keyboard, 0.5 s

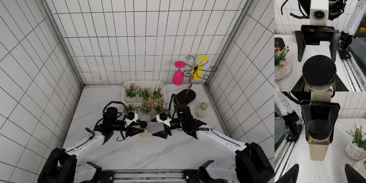R 82 705 345, -95 33 -1, -1 1 100, 79. L 14 689 339, 98 18 -1, 1 -8 -100, 40. Camera 905, -1 75 66, 100 2 0

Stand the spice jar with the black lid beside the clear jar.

R> a13 f3 s1 x1 L> d18 s1 x40
